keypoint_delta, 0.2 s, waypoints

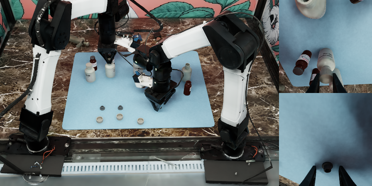R 75 843 755, 1 100 -1, 65 0 76, 39. L -111 774 926, -1 100 -1, -2 -1 -100, 22. Camera 862, 0 72 69, 100 0 0

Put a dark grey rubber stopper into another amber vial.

R500499500526500530474500471 L500500500501501522500500478
